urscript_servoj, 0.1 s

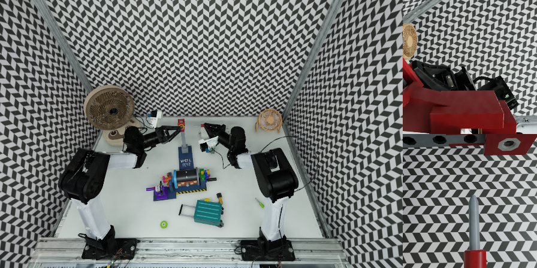R joints 16 112 57 56 -31 -90, 482 -73 204, 68 73 0, 0 0 100, 13. L joints -16 109 55 68 54 -68, 414 50 260, 34 -93 14, -53 -7 84, 41. Camera -114 -60 871, 64 1 -77, 1 -100 -1
servoj([0.2775, 1.9473, 0.9869, 0.9817, -0.5402, -1.5684]) # right
rq_move(219) # right
servoj([-0.2726, 1.9073, 0.9514, 1.1789, 0.9417, -1.1873]) # left
rq_move(142) # left

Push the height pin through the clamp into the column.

rq_move(255) # right
servoj([-0.2693, 1.9486, 0.9392, 1.1899, 0.9515, -1.2010]) # left
rq_move(176) # left
